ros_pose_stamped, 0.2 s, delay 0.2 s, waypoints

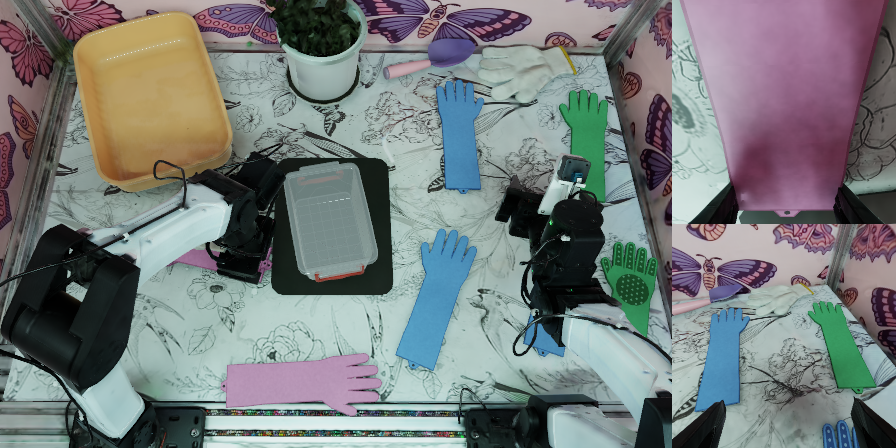R 365 -334 134, 90 -21 -38, -21 -98 4, 91. L 279 143 16, -3 -4 -100, 97 -23 -2, 66. Camera 5 5 864, 38 0 -93, 0 -100 1
right_pose: {position: {x: 0.3651, y: -0.3338, z: 0.1341}, orientation: {x: 0.828, y: -0.079, z: 0.550, w: 0.076}}
right_gripper: {position: 0.0914}
left_pose: {position: {x: 0.2786, y: 0.1427, z: 0.0159}, orientation: {x: 0.784, y: 0.620, z: -0.025, w: 0.008}}
left_gripper: {position: 0.0657}

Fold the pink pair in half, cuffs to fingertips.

right_pose: {position: {x: 0.3652, y: -0.3338, z: 0.1342}, orientation: {x: 0.828, y: -0.079, z: 0.550, w: 0.076}}
left_pose: {position: {x: 0.2849, y: 0.1619, z: 0.0896}, orientation: {x: 0.781, y: 0.617, z: -0.080, w: 0.059}}
left_gripper: {position: 0.0505}
